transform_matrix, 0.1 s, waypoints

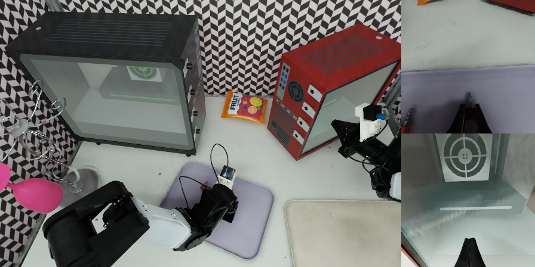R 489 -321 152, 86 50 -11, 50 -86 -2, 0. L 339 -13 19, 74 -34 -58, -42 -91 0, 13. Camera 2 -2 725, 62 9 -78, 5 -100 -8
right matrix: 0.102 0.504 0.858 0.489 0.040 -0.863 0.503 -0.321 0.994 -0.017 -0.108 0.152; gripper: 0.000
left matrix: 0.529 -0.423 0.736 0.339 -0.247 -0.906 -0.343 -0.013 0.812 0.000 -0.584 0.019; gripper: 0.013

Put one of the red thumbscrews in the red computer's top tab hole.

right matrix: 0.100 0.509 0.855 0.489 0.036 -0.861 0.508 -0.321 0.994 -0.020 -0.105 0.152
left matrix: 0.529 -0.429 0.732 0.338 -0.253 -0.904 -0.346 -0.012 0.810 -0.002 -0.587 0.017; gripper: 0.006
